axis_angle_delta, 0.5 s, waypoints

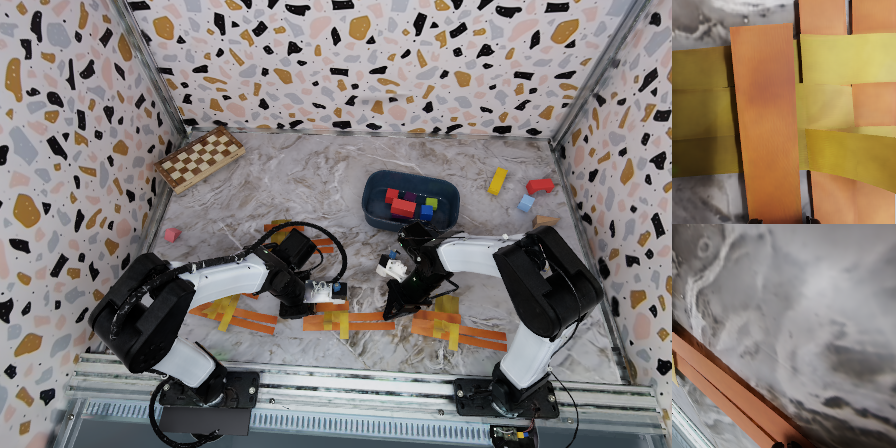R 172 -75 15, -33 52 -78, 25 -75 -61, 0. L 183 102 21, -1 -37 -93, -100 -1 1, 16. Camera -143 18 893, 54 3 -84, 3 -100 -2

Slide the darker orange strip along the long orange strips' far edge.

right position: -0.3 -0.8 -0.8; rotation: -1.00 -0.05 0.00 2.9
left position: -0.3 0.2 -0.1; rotation: 0.59 -0.26 -0.77 0.7; gripper: 1.3
